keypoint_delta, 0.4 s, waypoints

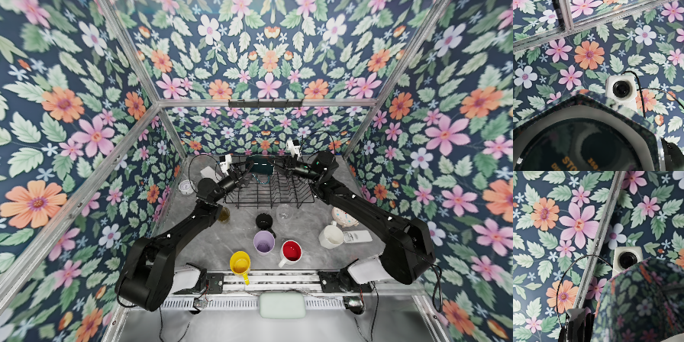R 54 433 403, -96 -9 28, 0 95 32, 6. L -20 466 399, 80 -24 54, -5 -94 -34, 95. Camera 801, 0 77 63, 100 0 0

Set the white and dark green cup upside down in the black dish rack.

R500500500500507501500495498 L510498510499502505498503502
